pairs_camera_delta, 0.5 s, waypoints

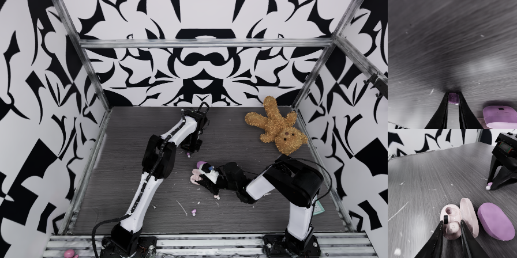R 32 230 902, -83 3 56, 37 -71 59, 30. L -25 121 1006, -12 67 73, 93 32 -15, 19. Camera 879, 1 -62 -78

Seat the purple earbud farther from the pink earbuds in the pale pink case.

R: position x=+0 y=-7 z=-9 rotation rx=-0.1 ry=+0.0 rz=+0.0 grip=-3 | L: position x=-10 y=-11 z=-71 rotation rx=-2.3 ry=+13.6 rz=+2.6 grip=-3
